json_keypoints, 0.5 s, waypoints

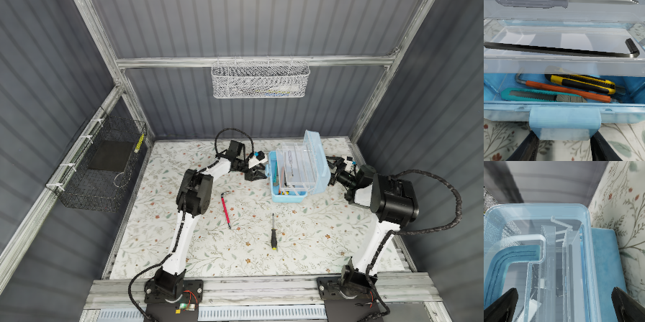R 469 -310 118, 74 67 -6, -2 -7 -100, 89. L 473 -48 63, -4 -90 -43, -100 3 3, 47. Camera -122 54 884, 63 0 -77, -2 -100 -2
{"right": {"points": [380.7, -391.0, 125.0, 469.9, -306.2, 172.2, 468.0, -313.8, 63.4]}, "left": {"points": [477.8, 60.4, 114.4, 440.2, -46.9, 63.6, 506.6, -48.6, 61.5]}}

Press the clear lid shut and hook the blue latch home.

{"right": {"points": [384.4, -378.6, 127.4, 475.8, -295.4, 174.1, 473.7, -304.7, 64.1]}, "left": {"points": [477.7, 60.3, 114.3, 443.0, -47.1, 63.4, 504.1, -48.6, 61.4]}}
